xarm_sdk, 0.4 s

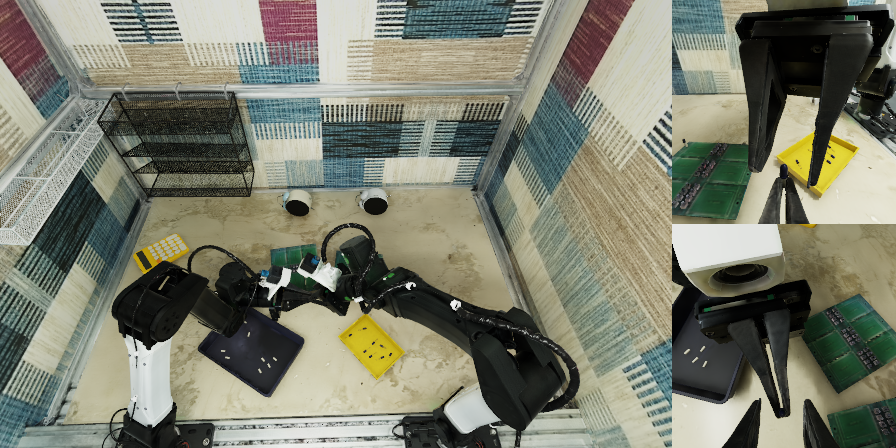R 276 -21 139, 25 72 -65, 94 -34 -1, 30. L 279 -5 112, -8 -100 0, -100 8 1, 3. Camera -127 -61 884, 63 -1 -77, -3 -100 -1
right.set_servo_cartesian([276.3, -20.6, 138.7, -179.2, -49.4, 69.4])
right.set_gripper_position(273)
left.set_servo_cartesian([278.8, -4.7, 112.5, 102.0, -89.1, -16.6])
left.set_gripper_position(27)

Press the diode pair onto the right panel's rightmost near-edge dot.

right.set_servo_cartesian([275.5, -21.1, 137.2, -179.0, -49.2, 69.2])
right.set_gripper_position(138)
left.set_servo_cartesian([278.7, -4.7, 112.3, 103.4, -89.0, -18.0])
left.set_gripper_position(0)
